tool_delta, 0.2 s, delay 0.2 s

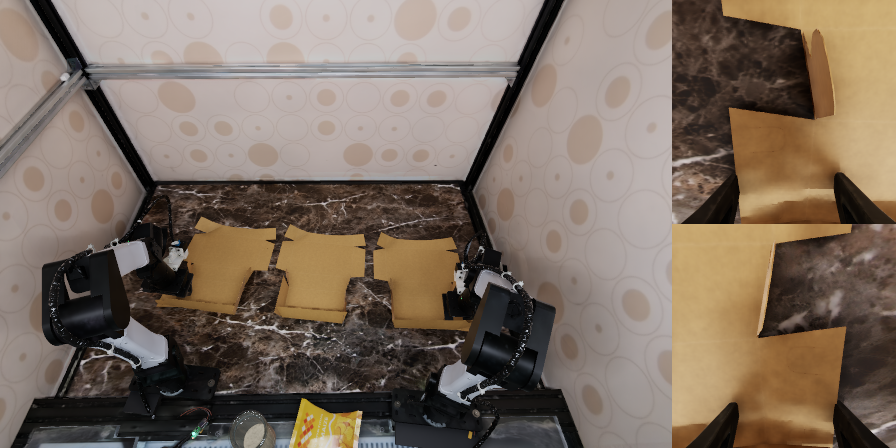R 350 869 387, 8 99 13, 100 -8 -4, 70. L -436 870 453, -3 99 14, 99 5 -13, 68. Camera 887, 1 78 62, 100 -1 0

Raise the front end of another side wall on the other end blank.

R496488505470500494487 L494505504532497504488
